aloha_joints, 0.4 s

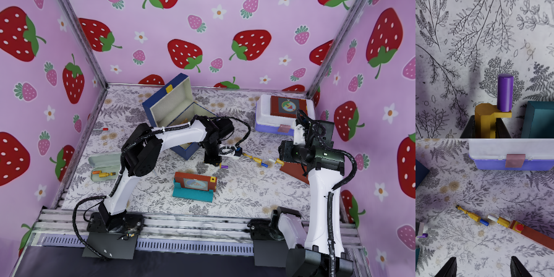R joints -11 50 58 -63 -12 -5, 225 -314 232, 60 9 -80, -1 -99 -12, 52. L joints -51 127 102 -57 11 39, 260 -70 50, -7 -21 -98, -100 3 6, 18. Camera -194 -42 911, 56 1 -83, 4 -100 1
[-0.890, 2.219, 1.776, -0.998, 0.183, 0.686, 0.19, -0.192, 0.875, 1.018, -1.104, -0.214, -0.088, 0.57]

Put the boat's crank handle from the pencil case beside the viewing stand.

[-0.901, 2.256, 1.795, -0.910, 0.157, 0.655, 0.00, -0.192, 0.875, 1.018, -1.104, -0.214, -0.088, 0.57]
